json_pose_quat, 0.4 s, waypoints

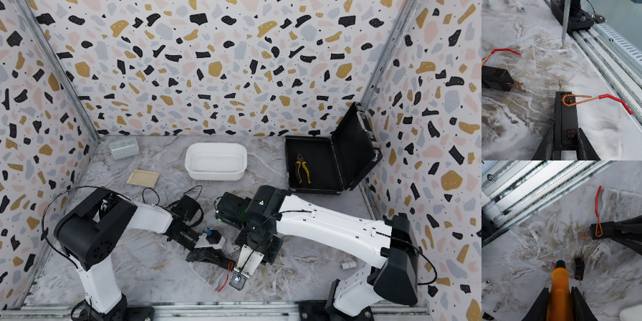R 117 -81 171, -1 -2 -100, 52 85 -2, 21. L 159 23 41, -39 -79 -47, -92 39 10, 23. Camera -145 -12 855, 66 -4 -75, -3 -100 3
{"right": {"position": [0.117, -0.081, 0.171], "rotation": [0.001, -0.272, -0.962, 0.009], "gripper": 0.021}, "left": {"position": [0.159, 0.023, 0.041], "rotation": [0.450, 0.496, -0.700, 0.247], "gripper": 0.023}}

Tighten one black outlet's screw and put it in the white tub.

{"right": {"position": [0.137, -0.044, 0.166], "rotation": [-0.002, -0.274, -0.962, 0.000], "gripper": 0.000}, "left": {"position": [0.156, 0.005, 0.046], "rotation": [0.430, 0.500, -0.692, 0.294], "gripper": 0.000}}
